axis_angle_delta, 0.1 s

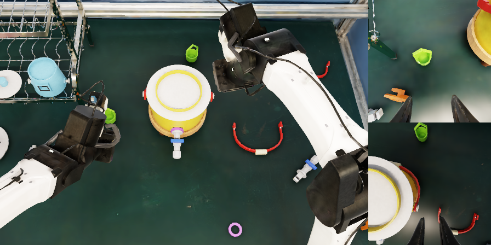R 432 -147 182, 37 8 -92, 21 -98 0, 21. L 337 153 85, 62 -14 -77, -23 -97 -1, 51. Camera -4 4 866, 43 -6 -90, -3 -100 5

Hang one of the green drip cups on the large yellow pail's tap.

right position: 1.2 -3.1 -1.1; rotation: 0.15 -0.60 -0.79 3.4; gripper: 2.2
left position: 2.8 -0.1 -0.9; rotation: -0.25 -0.65 0.71 7.0; gripper: 5.2
